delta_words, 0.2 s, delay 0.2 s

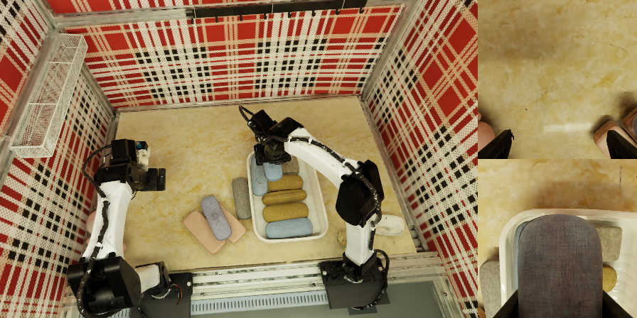R 91 830 492, -1 96 29, 99 -3 12, 61. L -307 801 393, 0 92 40, 100 -1 2, 89. Camera 977, -2 86 51, 100 2 0

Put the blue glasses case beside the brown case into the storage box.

R right 52 up 10 away 2 ccw 1 tipleft 3 close 41 L right 0
